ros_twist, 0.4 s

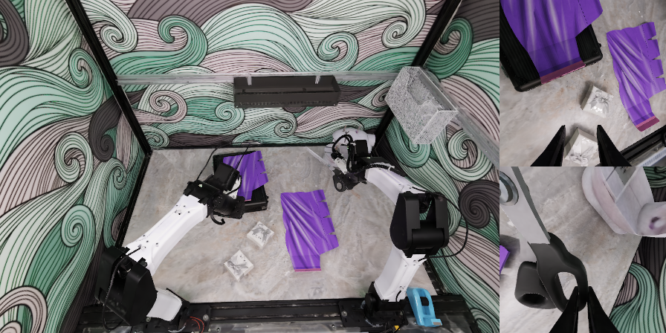R 456 -338 102, 45 -21 -87, 40 -82 41, 10. L 288 112 168, 30 -32 -90, -28 -93 24, 36. Camera -116 75 884, 64 -1 -77, -2 -100 -1

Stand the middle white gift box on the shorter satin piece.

right_twist: {linear: {x: -0.139, y: -0.025, z: -0.026}, angular: {x: 0.29, y: 0.45, z: -0.48}}
right_gripper: {position: 0.000}
left_twist: {linear: {x: -0.081, y: 0.012, z: -0.040}, angular: {x: 0.08, y: -0.16, z: -0.23}}
left_gripper: {position: 0.036}
